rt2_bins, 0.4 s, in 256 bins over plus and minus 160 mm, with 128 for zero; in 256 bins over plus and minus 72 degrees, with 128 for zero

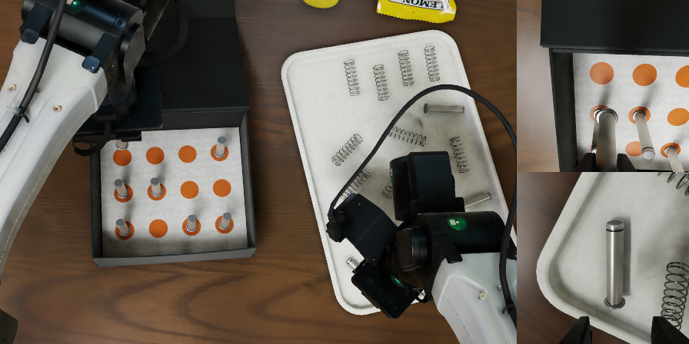R 233 -237 62, -2 0 -100, 71 -71 -1, 30. L 387 82 145, -1 0 -100, 9 -100 0, 10. Camera 158 1 872, 24 -10 -96, 0 -99 11

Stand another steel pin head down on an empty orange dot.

0 126 130 100 128 128 128 170 131 132 98 128 128 128 255
